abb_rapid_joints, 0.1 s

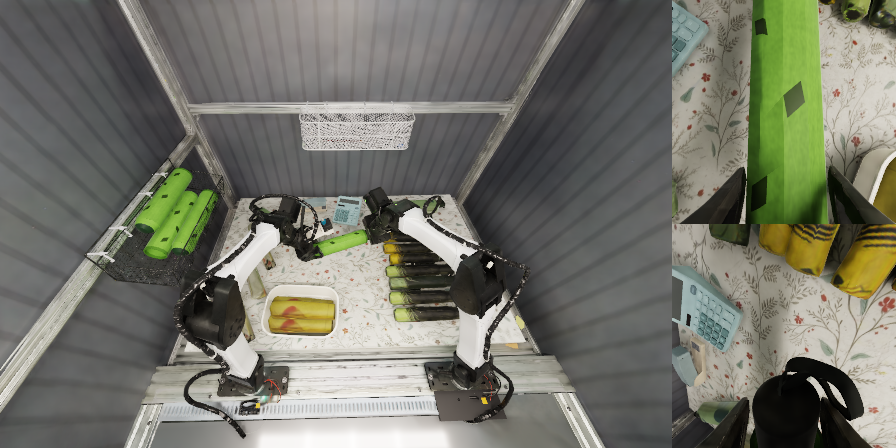R joints 29 117 104 -52 5 99, 437 -77 134, 40 14 -91, -85 -30 -42, 48. L joints -16 101 82 -50 28 48, 367 121 145, 18 -53 -83, -94 -34 1, 54. Camera -53 57 795, 63 -1 -77, -2 -100 -1
T_ROB_R: MoveAbsJ [28.6,116.8,104.1,-51.8,4.8,98.7], vmax, fine, tool0;
T_ROB_R: g_MoveTo 48.4;
T_ROB_L: MoveAbsJ [-15.9,100.7,82.2,-49.5,27.6,48.3], vmax, fine, tool0;
T_ROB_L: g_MoveTo 54.0;

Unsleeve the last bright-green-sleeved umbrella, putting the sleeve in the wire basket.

T_ROB_R: MoveAbsJ [28.6,117.1,103.7,-51.5,4.1,99.1], vmax, fine, tool0;
T_ROB_R: g_MoveTo 47.8;
T_ROB_L: g_MoveTo 13.6;
